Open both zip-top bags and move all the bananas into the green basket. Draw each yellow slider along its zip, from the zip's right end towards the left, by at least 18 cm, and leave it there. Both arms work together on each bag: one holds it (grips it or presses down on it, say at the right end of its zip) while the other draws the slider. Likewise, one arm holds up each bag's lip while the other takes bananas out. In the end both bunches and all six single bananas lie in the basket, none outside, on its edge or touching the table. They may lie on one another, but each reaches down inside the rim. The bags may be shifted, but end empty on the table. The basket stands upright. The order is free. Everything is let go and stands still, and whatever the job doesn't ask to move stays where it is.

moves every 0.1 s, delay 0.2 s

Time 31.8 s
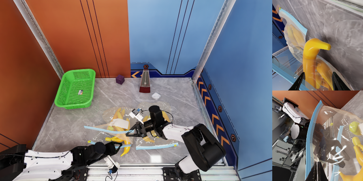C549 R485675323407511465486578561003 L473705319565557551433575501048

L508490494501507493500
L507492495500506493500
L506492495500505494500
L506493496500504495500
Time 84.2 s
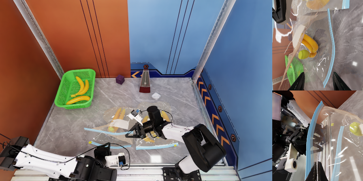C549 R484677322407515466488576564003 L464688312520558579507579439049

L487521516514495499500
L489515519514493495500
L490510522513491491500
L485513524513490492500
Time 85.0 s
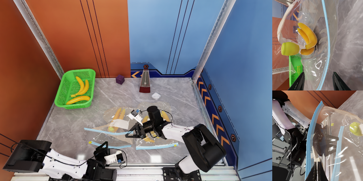C549 R484677322407515466488576564003 L458705321512543590518588456049

L491499516507493496500
L490499514507494497500
L490499513507494498500
L490499513506494498500
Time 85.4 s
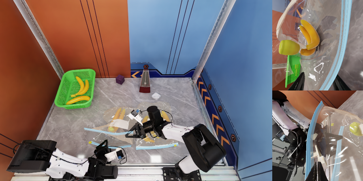C549 R484677322407515466488576564003 L457706324510540591527587459049

L489499513506493498500
L490498511506495499500
L490498508506496501500
L490497505505497503500
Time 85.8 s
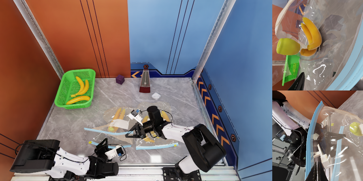C549 R484677322407515466488576564003 L457706326508538592532587462049

L490497505505497503500
L490496505504497503500
L490496505504497503500
L491497504504498503500
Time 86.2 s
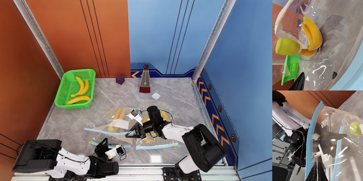C549 R484677322407515466488576564003 L457706327507537593533587463049

L493498502503499503500
L495499501
hold
hold
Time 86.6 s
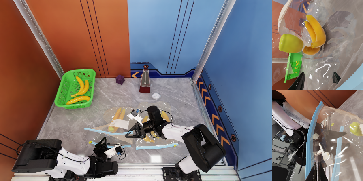C549 R484677322407515466488576564003 L455706328505534594532589466049

hold
hold
hold
L501502511500501501506
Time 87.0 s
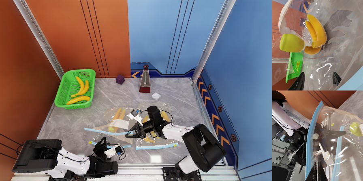C549 R484677322407515466488576564003 L454706328504533594531589467049

L501503522500502501506
L504503530501504501500
L515501531500507499500
L524499530500509497500
L527497528501509494500
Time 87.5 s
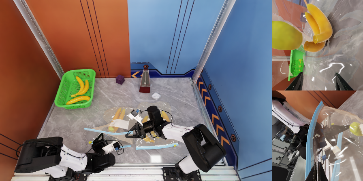C549 R484677322407515466488576564003 L448709338497533594525592468055

L526497525501509493500
L524498524501509493500
L522499519500509494500
L522500515499509494500
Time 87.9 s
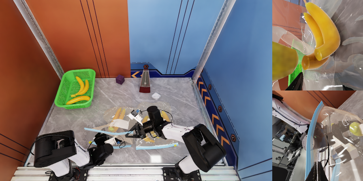C549 R484677322407515466489576564003 L450709345498532595525592470055

L521499509499508494460
R500498498 L519498506499506494460
L518497503500506494465
L517497502500505494484
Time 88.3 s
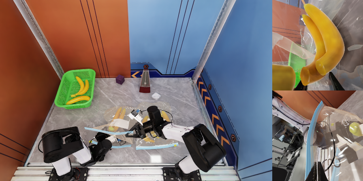C549 R484677323407515467489576565003 L451710348501533594524592468010

L516496502500505494500
L515497502500504494500
L513497502500504495500
L510497502501503496500
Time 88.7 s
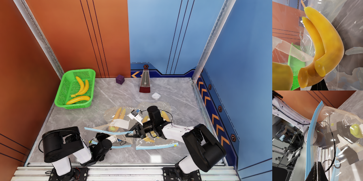C549 R484677322407515467489576564003 L453710348504533594524591467000

L507498501501502497500
L504498501
hold
hold
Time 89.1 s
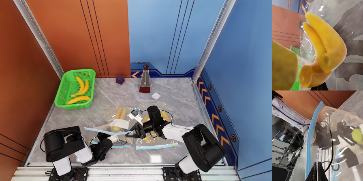C549 R484677322407515467489576564003 L456709349507532594527590467000

L498499491499499503500
L498497484499499505500
L496495475499499506500
L493495470499497506500
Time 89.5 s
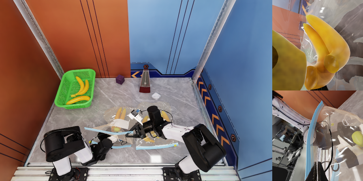C549 R484677322407515466489576564003 L457708346509533594525591466000

L488499468498495505500
L484502467497493505500
L481503469497492502500
L479503470496491499500
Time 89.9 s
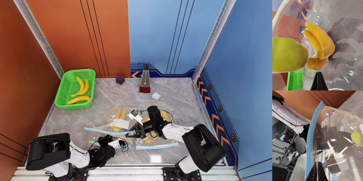C549 R484677322407515466489576564003 L460706336512535593525589463000

L478502472496490496500
L479501474495489493500
L481498474495488490500
L483497473495488488500
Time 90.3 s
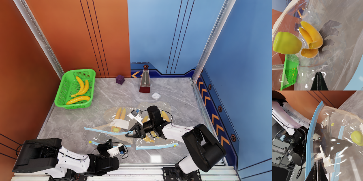C549 R484677322407515466489576564003 L461707327511541590532585458000

L486497469494489488500
L487499465493490489500
L485500462493491491500
L483499462494492493500
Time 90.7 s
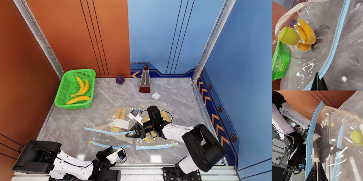C549 R484677322407515466489576564003 L464706315515547587550573453000

L481498468496493496500
L476493470498496500500
L473487470501499503500
L472484470503502506500
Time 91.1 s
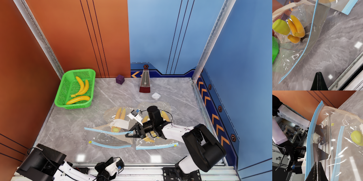C549 R484677322407515466489576564003 L465707301519553582559561447000

L474485482505501507500
L476481491506501507500
L479478496506502507500
L483476497506503507500
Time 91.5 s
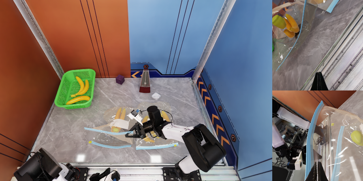C549 R484677322407515466489576564003 L462705288525556579556558441000

L485475497506504506500
L486476500506503506500
L487479502506503506500
L487480504507502506500
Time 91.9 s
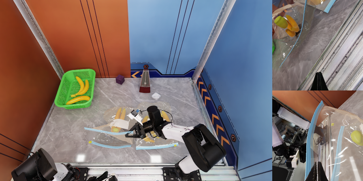C549 R484677322407515466489576564003 L461702284528557577553558438000

L488481504507502505500
L489481504507503505500
L489480504506503505500
L489482506506502505500
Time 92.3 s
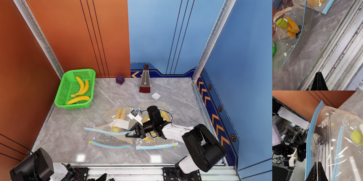C549 R484677322407515466489576564003 L460700282529557577551558437000

L490484508507501504500
L490486510507501505500
L490487510507501505500
L490487510507501505500
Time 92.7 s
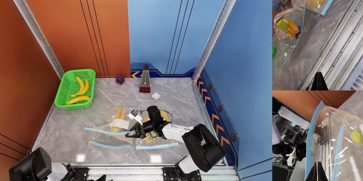C549 R484677322407515466489576564003 L460699281530558576551557436000

L490487510508501505500
L491488510507500505500
L493490509506500504500
L495492507505500503500
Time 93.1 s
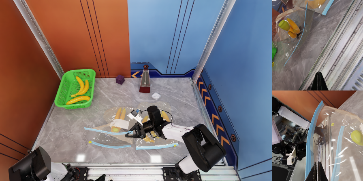C549 R484677322407515466489576564003 L459697282529557577549560437000

L497494505504500502500
L499496503
L501498501
hold
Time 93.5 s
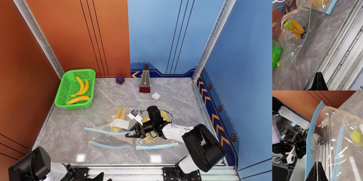C549 R484677322407515466489576564003 L457696283527555579548563439000

hold
hold
hold
hold
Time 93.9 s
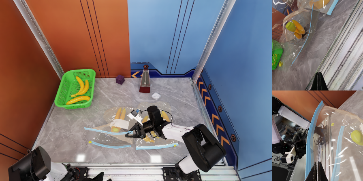C549 R484677322407515466489576564003 L458695283528554579548564440000

L503502505502504507540
L505503511504507513540
L507504515506510519535
L507504518506512522511
L506504519506514523506
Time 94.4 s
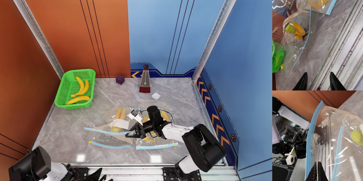C549 R484677322407515466489576564003 L459695286525554580537571440047

L506504518506515523500
L507504518507515524500
L507504518507515524500
L507504518507515524500
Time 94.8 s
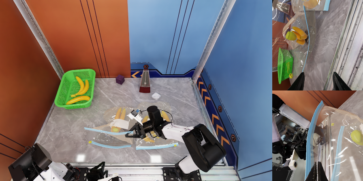C549 R484677322407515466489576564003 L460696291522555581516580442050

L507503518506515523500
L507502518506515523500
L507502518506515523500
L507502518506516523500
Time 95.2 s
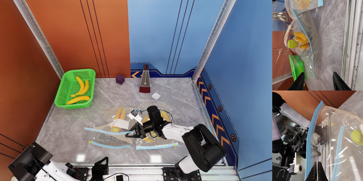C549 R484677322407515466489576564003 L462697298517554582486584448050

L507502519506516523500
L507502519506515523500
L508501518506515523500
L509501518506515522500
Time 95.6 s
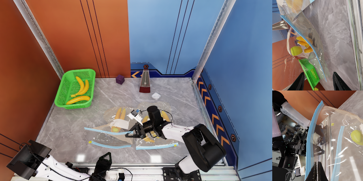C549 R484677322407515466489576564003 L462697305514553584459580456050

L508500518506515522500
L507499519506515522500
L508498518506515522500
L508498519506515522500
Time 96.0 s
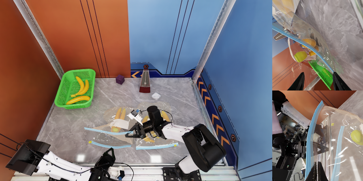C549 R484677322407515466489576564003 L463697311512551585436570467050

L508498519506515521500
L507497518506514520500
L508497515505512517500
L508497512505511514500
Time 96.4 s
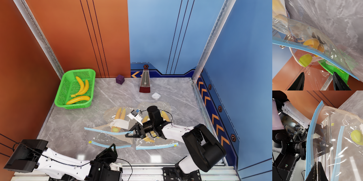C549 R484677322407515466489576564003 L463696317510549587418554479050

L507498508503508509500
L505499507503507507500
L505498508502506506500
L504498509502506506500
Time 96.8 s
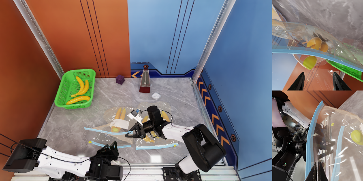C549 R484677322407515466489576564003 L464695319510548587411543487050

L504497510503506507500
L504498508502505505500
L504498505501504502500
L504499502
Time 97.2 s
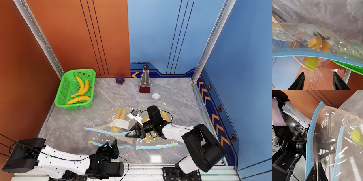C549 R484677322407515466489576564003 L464695322509546588406534492050

L503499501500502497500
L503500501500501497500
L502500501500501496500
L503500501500500496500
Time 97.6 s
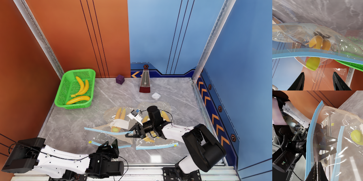C549 R484677322407515466489576564003 L464695322510546588405532494050

L502500501500500497500
L502500500
hold
hold
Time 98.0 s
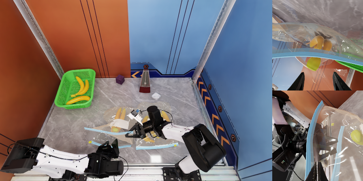C549 R484677322407515466489576564003 L465694323512545588406535495050

hold
hold
L501503512
L503505523501501500500
L506506530
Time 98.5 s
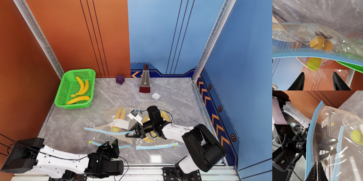C549 R484677322407515466489576564003 L464695325510545589406534493050

L513505528500504498500
L519502525500505497500
L520503524499506497500
L521499522500504495500
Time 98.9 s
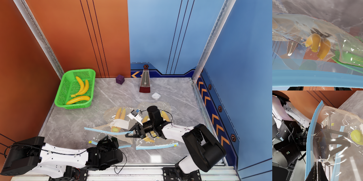C549 R484677323407515467489576564003 L462698333508545589405531492050

R500501498 L522495518501504493500
R500501498 L524491511501505492460
R500501498 L524489507502504490460
R500501498 L521491504501504492469
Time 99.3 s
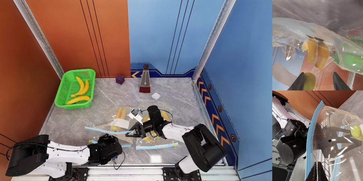C549 R484677323407515467489576564003 L462700338507546589404528493031

R500501498 L519491503501503491489
R500501498 L519491503501502491500
R499501498 L519490503501502491500
R499501498 L519490503501502491500
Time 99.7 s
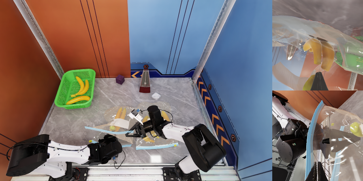C549 R484677323407515467489576564003 L463700338507546588404527494000

R499501498 L518489503501502491500
R499501498 L517489503501502491500
R499501498 L516488503501502492500
R499501498 L515488503502501492500
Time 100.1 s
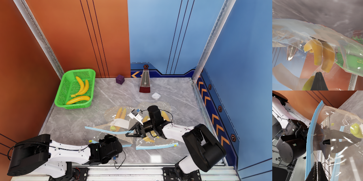C549 R484677323407514467489576564003 L463701338508547588404528494000

R499501498 L509487498502499493500
R499501498 L502486494502497493500
R499501497 L495485486502495493500
R499501498 L488484479502493494500
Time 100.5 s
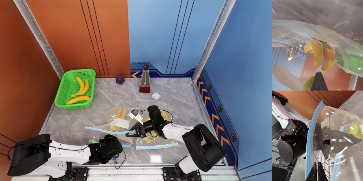C549 R484677323407514467489576564003 L464701338509547588405529494000

R499501498 L487485470502492495500
L485488465501492497500
L485490460499493498500
L482493459498494500500
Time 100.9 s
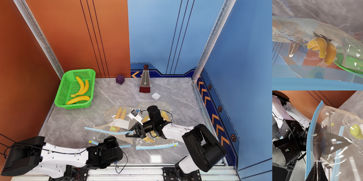C549 R484677322407515466488576564003 L466696329513546588408539492000

L479495468499494502500
L478495470499495504500
L477493469500496504500
L480490464499498504500
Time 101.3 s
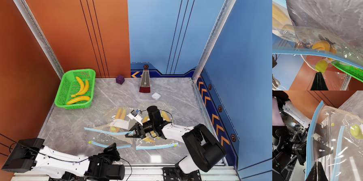C549 R484677322407515466488576564003 L469694316516550585412546489000

L480488464498499503500
L477486465497499503500
L476485466497500504500
L477489478499499506500
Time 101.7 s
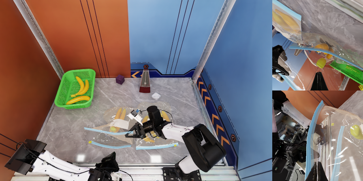C549 R484677322407515466488576564003 L470689299524554581415552490000

L478487481499501505500
L479484479499503505500
L482480476498505503500
L483481481499505503500
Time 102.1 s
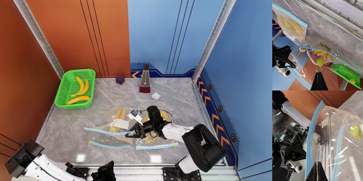C549 R484677322407515466488576564003 L469687290528558577416553490000

L483481489500503503500
L483482494501503504500
L484482496501504503500
L485484498502504503500
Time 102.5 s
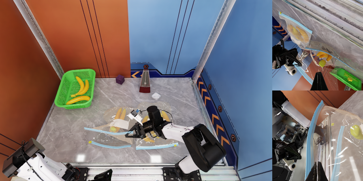C549 R484677322407515466488576564003 L470682281536561570418556493000

L485486501502503504500
L486487501503502504500
L487488502503502504500
L486489502503502504500
